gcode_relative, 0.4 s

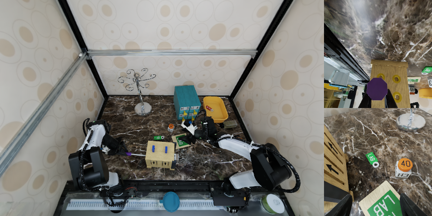R 286 -62 125, 29 80 -52, 92 -39 -8, 66. L 167 278 119, -13 -53 -84, 99 -9 -10, 17. Camera -137 68 883, 65 0 -76, 0 -100 1

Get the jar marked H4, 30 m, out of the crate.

T1 G91 G1 X-41.0 Y-4.8 Z14.1 A-1.0 B-0.9 C4.3 S66.3
T2 G91 G1 X0.0 Y0.0 Z0.0 A0.0 B0.0 C0.0 S0.0
